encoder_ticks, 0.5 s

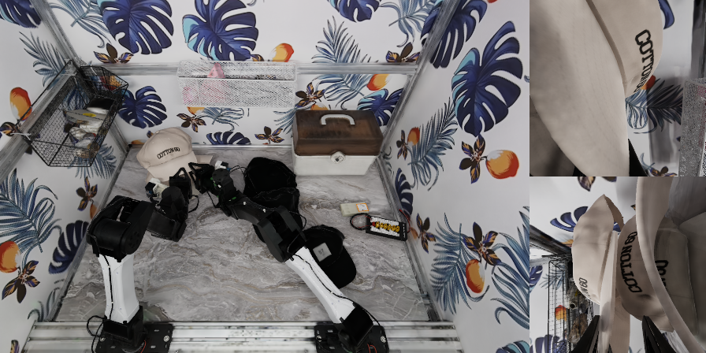R joints 42 164 131 34 -10 102, 543 217 103, 62 78 1, -16 14 -98, 40. L joints -14 120 47 74 -21 -83, 512 242 129, 99 13 1, 0 -12 99, 5. Camera -118 -62 884, 63 0 -78, 0 -100 0
2524,3912,3537,2437,1934,3207,40,1888,3409,2580,2891,1809,1101,5

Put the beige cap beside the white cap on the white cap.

2515,3722,3188,2587,1950,3211,40,1880,3414,2564,2892,1792,1125,0
